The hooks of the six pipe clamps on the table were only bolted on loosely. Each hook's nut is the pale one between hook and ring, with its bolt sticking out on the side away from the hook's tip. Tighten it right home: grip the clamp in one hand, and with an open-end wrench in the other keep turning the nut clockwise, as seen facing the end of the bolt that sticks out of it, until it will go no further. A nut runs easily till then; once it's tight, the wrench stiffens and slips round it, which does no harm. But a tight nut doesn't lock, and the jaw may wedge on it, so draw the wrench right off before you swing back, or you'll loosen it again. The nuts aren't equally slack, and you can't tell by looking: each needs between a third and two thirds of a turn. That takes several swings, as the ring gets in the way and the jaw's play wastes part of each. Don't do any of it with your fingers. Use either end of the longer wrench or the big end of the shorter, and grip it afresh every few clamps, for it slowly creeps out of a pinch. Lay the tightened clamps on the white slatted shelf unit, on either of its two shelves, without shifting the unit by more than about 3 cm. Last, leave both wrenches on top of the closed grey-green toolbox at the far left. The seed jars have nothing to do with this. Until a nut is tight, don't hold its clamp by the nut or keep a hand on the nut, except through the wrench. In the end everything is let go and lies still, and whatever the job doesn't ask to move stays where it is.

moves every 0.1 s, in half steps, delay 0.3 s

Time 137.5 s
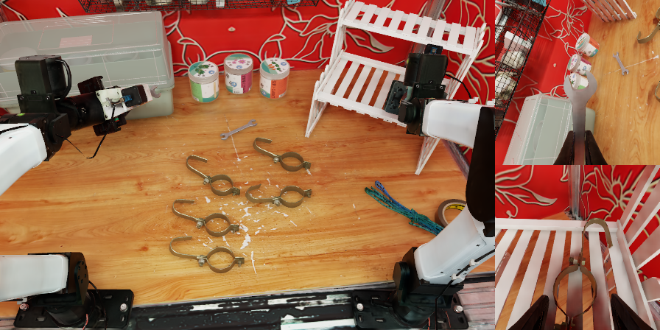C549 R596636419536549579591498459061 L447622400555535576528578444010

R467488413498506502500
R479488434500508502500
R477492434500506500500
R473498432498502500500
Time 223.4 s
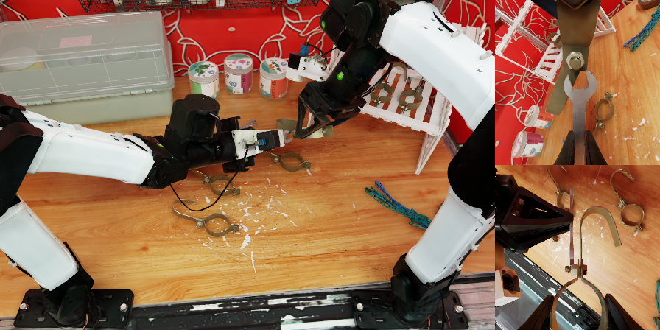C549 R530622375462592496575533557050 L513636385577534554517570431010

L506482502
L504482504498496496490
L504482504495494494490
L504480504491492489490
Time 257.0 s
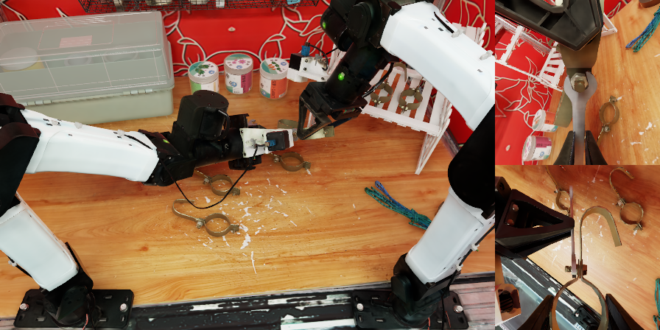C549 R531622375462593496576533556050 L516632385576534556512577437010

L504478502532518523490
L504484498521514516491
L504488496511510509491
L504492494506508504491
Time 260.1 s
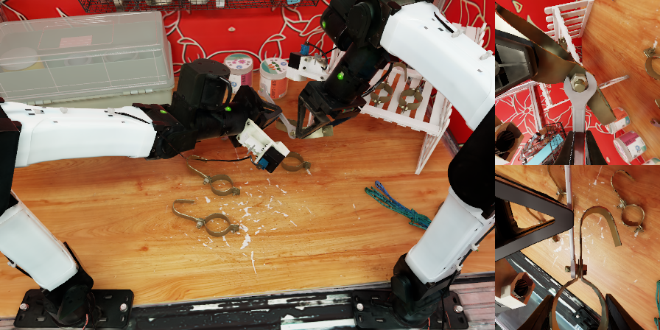C549 R530622375461592496575534557050 L517621389577534555457590505010

L494510505487494493490
L489514509475490484490
L487514513477490486490
L487512515483492487490
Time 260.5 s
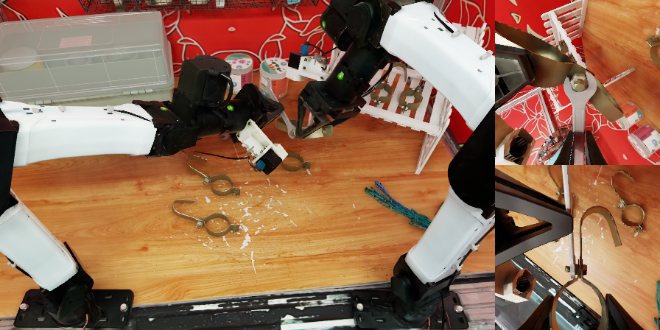C549 R530622375461592497575534557050 L518620389577533554452587514010

L484510519489494491490
R502504496 L482510523493494493490
R502504494 L482508525494492496490
R503504492 L482508525496492496490
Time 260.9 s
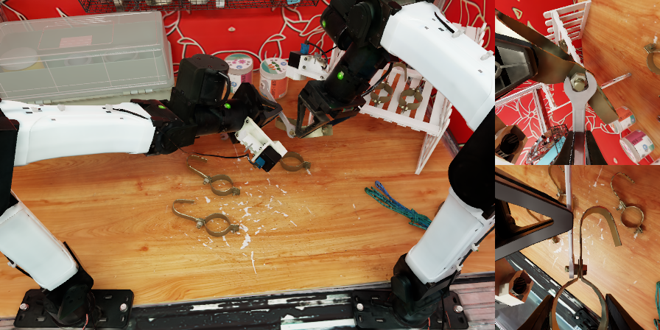C549 R530622375461592497575534557050 L517620390578534553456590507010

R503502492 L482512521496490498490
R503502492 L482512521496490498490
R501502492 L480516518490486495490
R500502494 L477522516485484491490
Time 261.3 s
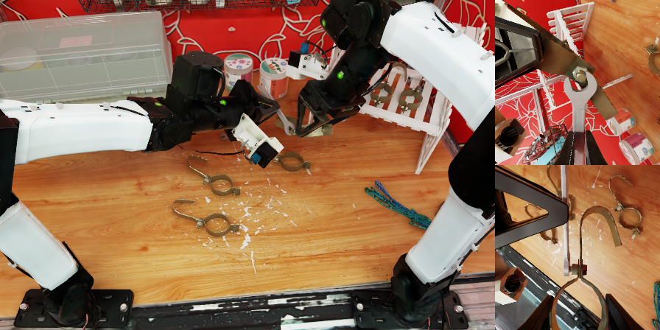C549 R530622376461592498575533557050 L516620391579533551458591506010

R500502494 L477530514473478484490
R500502496 L475536512466474479490
L477546508458472474490
R498500504 L478556504454472474490
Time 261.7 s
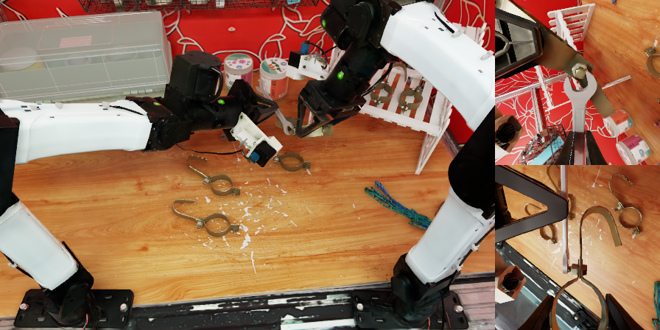C549 R530622375462592497575533557050 L515620391580533550461592502010

R498500504 L478560502450472474490
R496500504 L480558500450472474490
R496500506 L482558499448472474490
R496500506 L484560495448472474490
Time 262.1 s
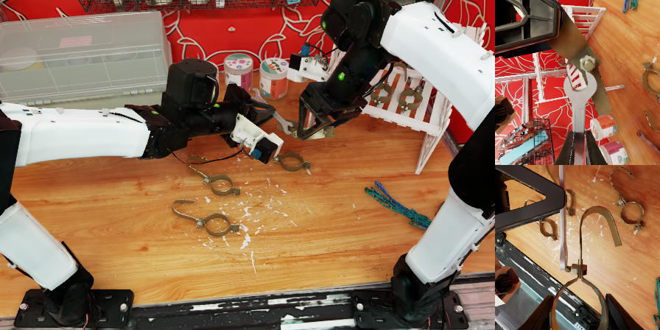C549 R531622374462593496576533556050 L514623390580531551474595483010

R496500506 L487560493448470474490
R496500506 L489558491450470476490
R498500504 L491550493461476483490
R498500504 L493546493465478485490
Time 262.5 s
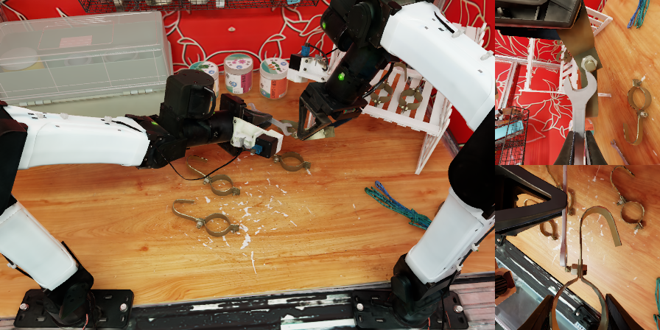C549 R531622374463593496576533556050 L513626389580531551488592464010

R498500504 L495546492467482485490
R498498504 L495550490465482487490
R498498504 L493550491472484494490
R498498504 L493552491470484494490
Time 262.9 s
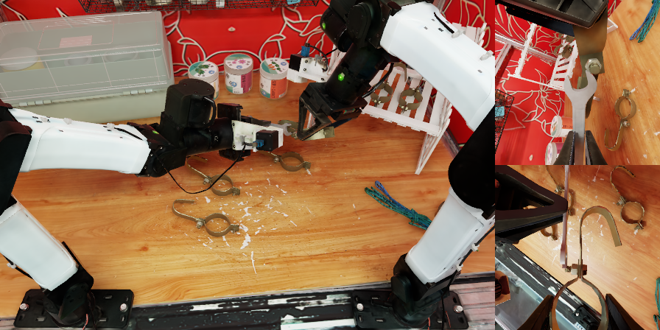C549 R531623374463593496576533556050 L513629388579530553505584445010

R498498502 L495556490468482493490
L493560491470484498490
L490560497476484502490
L488558501482486505490
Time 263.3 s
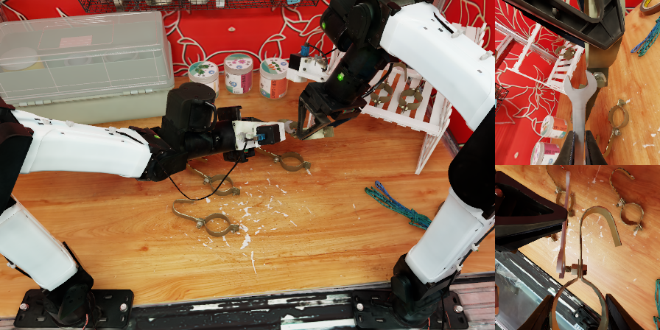C549 R530623375462592497575533557050 L514629386580528552515576437010

R500498496 L488556503485486507490
R500498496 L488554505489488509490
R500498496 L488552505491488509490
R500498496 L487552507491490509490
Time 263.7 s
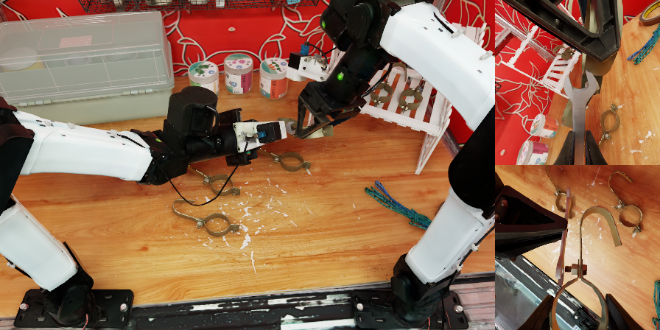C549 R530623375462592497575533557050 L515630385581528552519570432010

R500498496 L487548507493490509490
R500498496 L487538509493490509490
R497498494 L489528509495492508490
R500500496 L494512503
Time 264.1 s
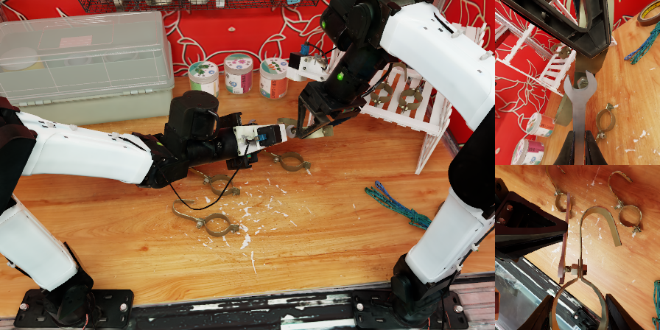C549 R530623375462593498576532557050 L515631384580529552520569430010

hold
R504500498
hold
hold
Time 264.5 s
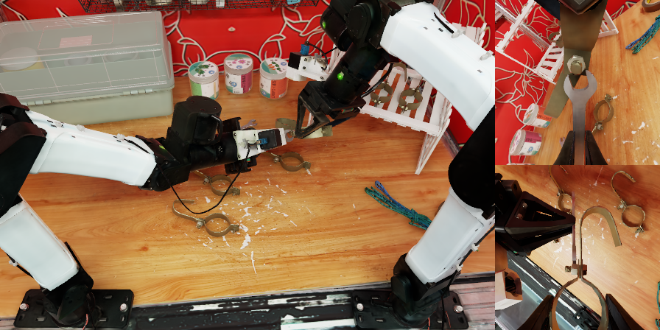C549 R530622375461592497575534556050 L513636385576533555521568430010

hold
L500496498
L500496498
L496494496502504500490
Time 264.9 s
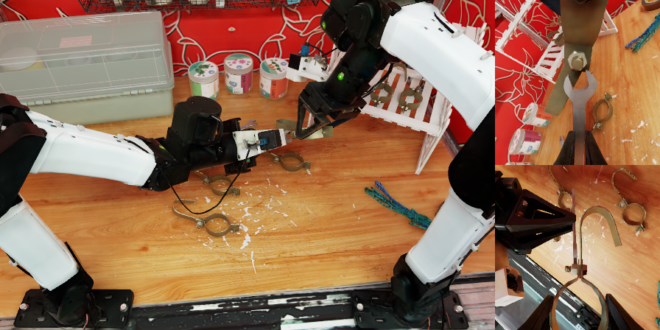C549 R530622374461592496575534556050 L513637385576534555520568430010

L493492493504504500490
L495490494506504500490
L498484494506504500490
L504478498506502498490
L508476499506502498490
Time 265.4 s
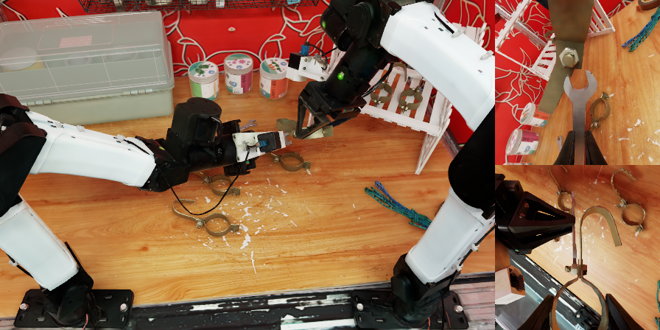C549 R530622375461592496575534556050 L513638384576535554519568429010

L510472501508502499490
L510470503510502499490
L512466503510502499490
L512462505510502497490
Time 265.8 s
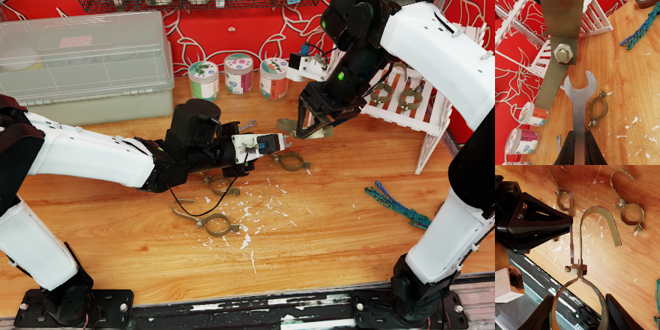C549 R530622375462592497576533556050 L513638384576536554518568429010

L511460507504498494490
L509458509501496490490
L509458509497494486490
L507460509493492483490
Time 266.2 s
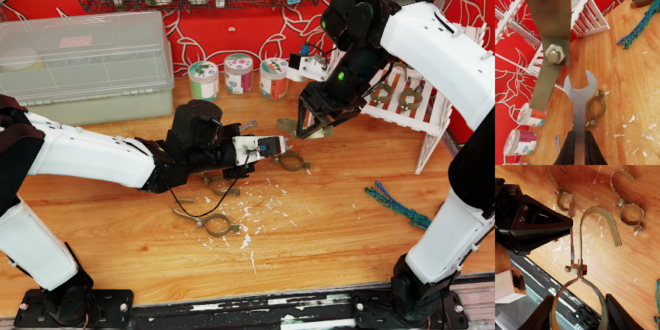C549 R530622375462592497576533556050 L513639383576537553516568428010

L507460509505496490490
L507460509516502499490
L507462509524506504490
L507462509529508508490
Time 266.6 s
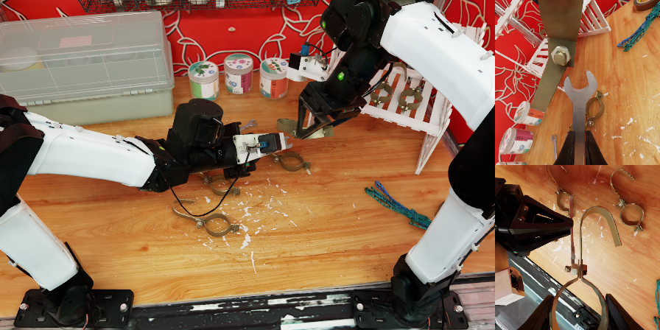C549 R530622375462592497575533557050 L513639383576538553519564426010

L507460509518504499490
L509460509507498493490
L509460509497494486490
L509460509492492481490
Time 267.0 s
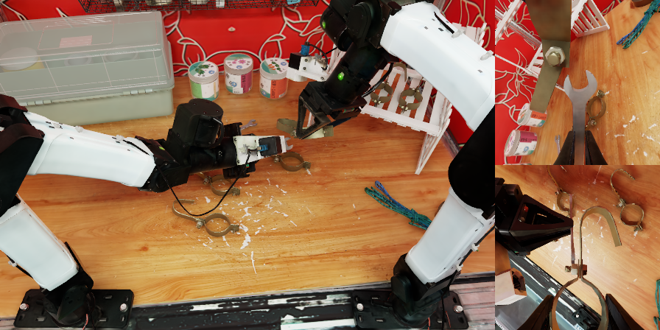C549 R530622375462592497575533557050 L513639383576538553515569429010

L509458509501496488490
L511456507510500495491
L511456507514502497490
L511458507514500497490
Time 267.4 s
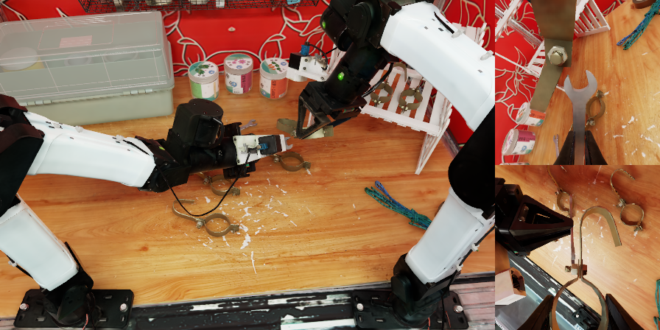C549 R530622375462592497575533557050 L513639383576538553517567427010

L509458509512500495490
L507458509510500495490
L507458511510500495490
L507460509510500495490
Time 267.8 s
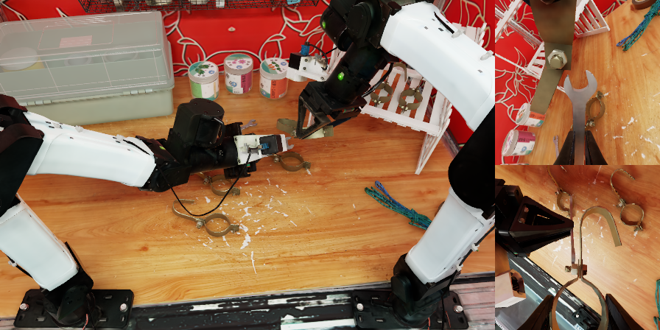C549 R530622375462592497575533557050 L514639383576538552517567427010

L507462509508498495490
L503472506506498495490
L503474506506498495490
L506474504507500493490
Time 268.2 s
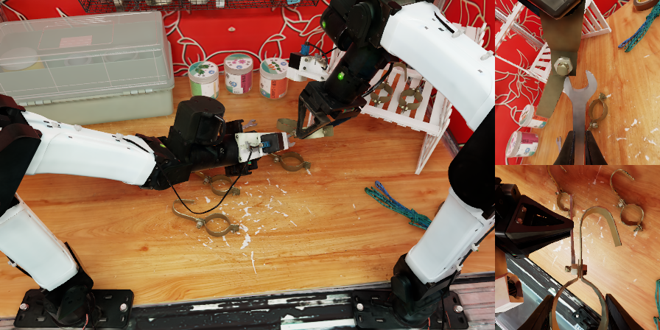C549 R530622375462592497575533557050 L514637383576537553516568429010

L506476504505500492490
L506476502505500492490
L506476502505500492490
L506478502505500492490
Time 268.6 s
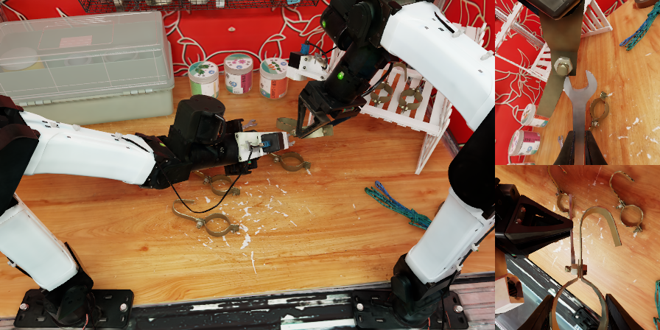C549 R530622375461592497575533557050 L514637384575537554516569429010

L506478502505500492490
R500504498 L506478502505500492490
R500504498 L506480502505500492490
L506480502505500492490
R500504498 L506480502503500492490
L506480502502502494490
L506480502502502494490
L506480502502502494490
L506480502502502494490
L506482502502502494490
R500504498 L506482502502502494490
R500504498 L506484502502502494490
R500504498 L504484500502502494490
R500504498 L504484500502502494490
R500504498 L506484500502502494490
R500504498 L506484500
R500506500 L504486500
R500506500 L504486502
R500508500 L502488502
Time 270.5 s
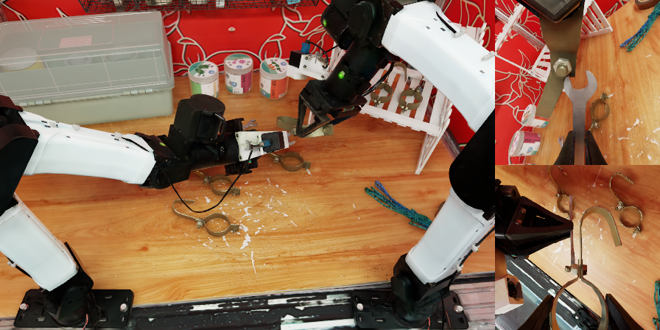C549 R530622375461592498575533557050 L514636384576537554517569429010

R500508498 L502488502
R500508498 L502488502
R500508498 L502488502
R500508498 L504488502
R500508498 L502488502
R500508498 L502488502
R500508498 L502488502
R500508498 L500492504
R500508500 L498496506
R500508500 L496500506
R500508500 L494504505
R500508498 L491510507
R500508498 L491512507
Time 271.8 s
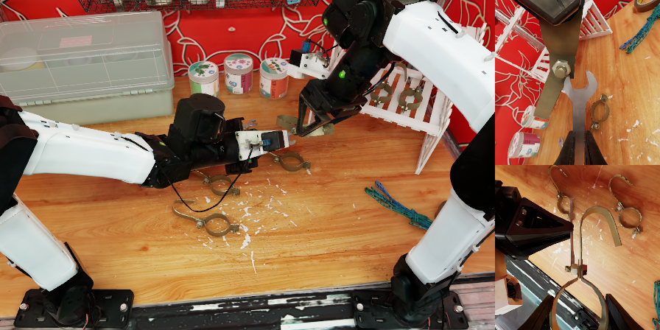C549 R530621375461592499575533557050 L514636383577537553516568429010

R502510496494500498490 L489516507
R502510494494500498490 L492516505
R503510492492500495490 L492516503
R505510492492500495490 L494518502
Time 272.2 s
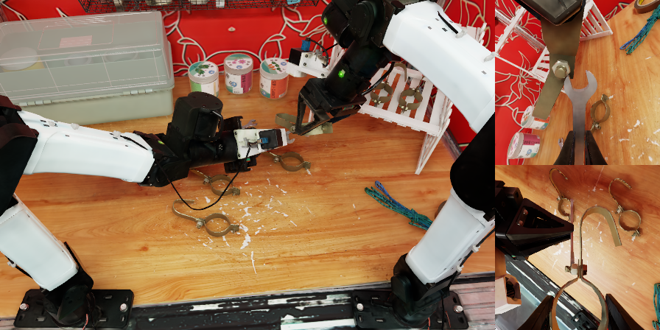C549 R530621376460592500575533558050 L514635384577536552517568428010

R505512490492500495490 L494518502
R505512490492500495490 L494518502
R505512490492500495490 L494518502
R505512490492500495490 L494516502
R507512493492500495490 L494516502
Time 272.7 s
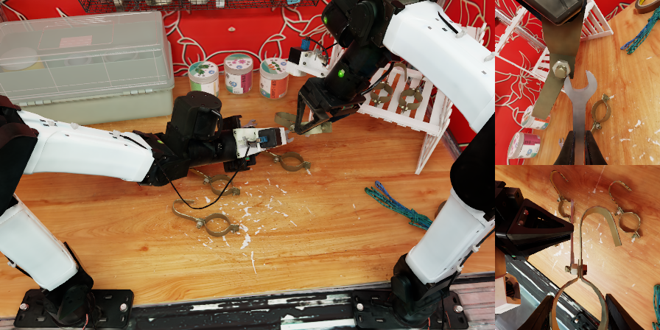C549 R529621376459591500575533558050 L513635384577536552517568429010

R507512493492500495490 L496516504
R505510492492500495490 L496516504
R504508494494500496490 L496512506
L496520502498496506491
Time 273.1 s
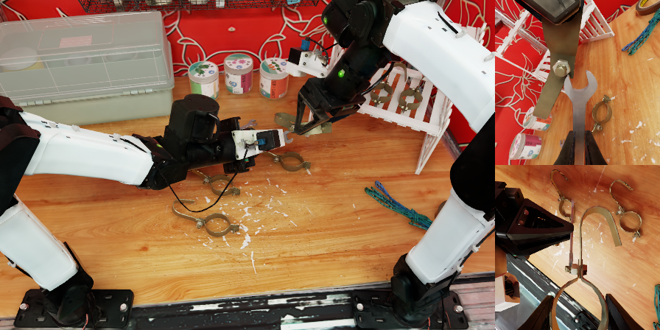C549 R529621376459591500575533558050 L513635384578533553518569430010

R502492500 L490534503493494511491
R502492500 L492532503493494509491
R502492500 L492532503493494509491
R502492500 L492532503493494509491
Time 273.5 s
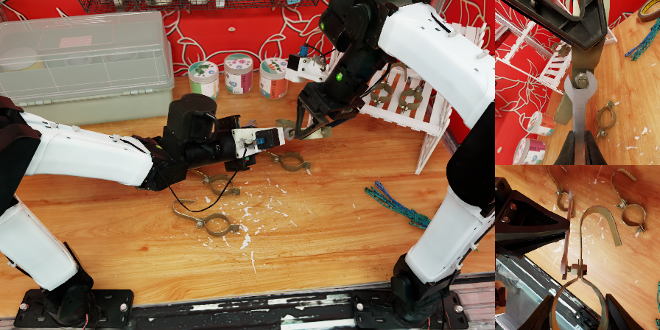C549 R530623375461592496575534556050 L514633384580529552519571432010

R502492500 L492530501493496509491
R500492500 L492528499493496509491
R500492500 L492528499493496509491
R498492500 L492528499493498509491
R498492500 L492526499493498507491
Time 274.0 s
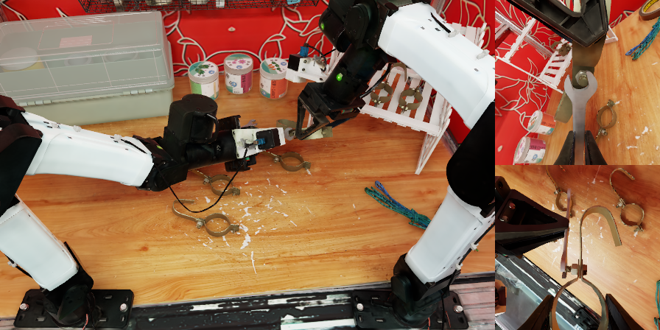C549 R530623375462592496576534556050 L514633384580529553519571432010

R498492500 L494524500493498507491
R498492502 L494518498494500505491
R496492502 L496514498496500504491
R496492504506500504490 L498508496
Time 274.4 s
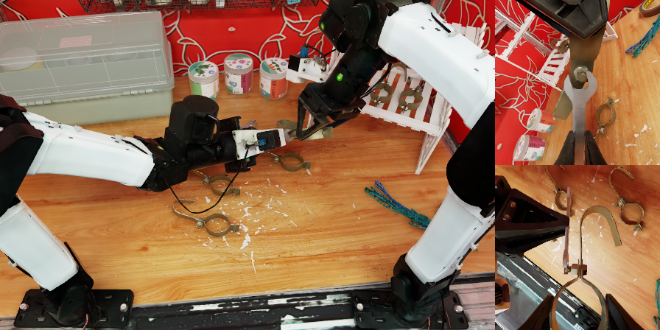C549 R530623375463593496576533556050 L514634385578531554519571432010

R493492511508500505490 L503506490498506502491
R493492513510500505490 L505506488498508502490
R493492513508500505490 L505506488498508502490
R493494511508500505490 L505502490500506500490
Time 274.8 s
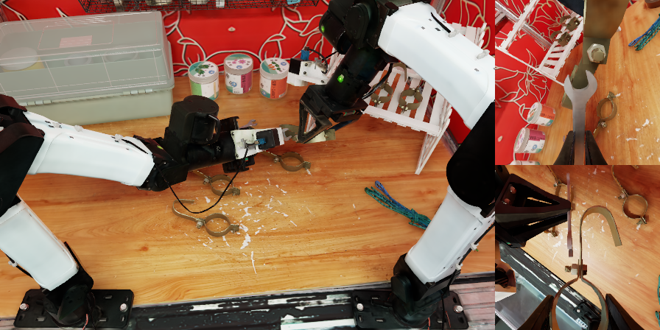C549 R531623373464593493576534555050 L512636386576533557521570432010

R495496508 L505502492
R498498506 L502500494
L502500496
hold
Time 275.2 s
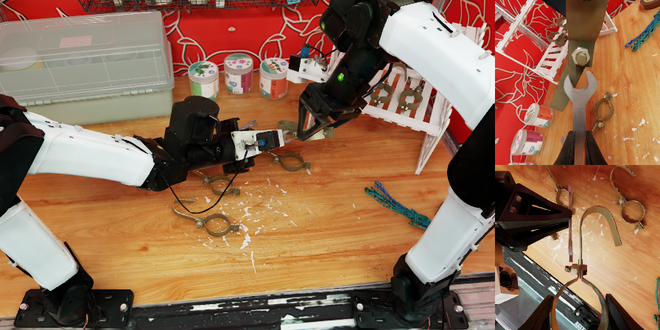C549 R531623374462593496576533556050 L513636385577534555519569431010

hold
hold
hold
hold
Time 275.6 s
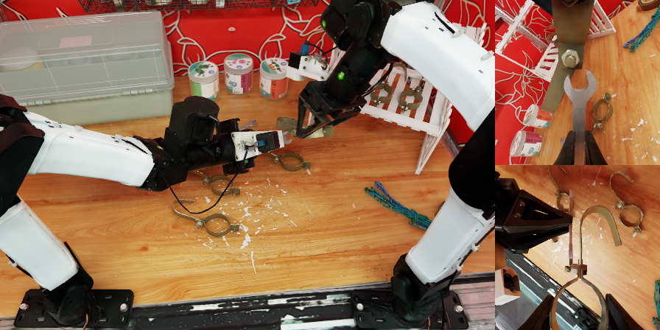C549 R530622375462592497575533557050 L513636385577534554518569430010

hold
L504496500496498496490
L510494501493496493490
L510490501492496495490
L512486501496498498490
L510484503
L510482505
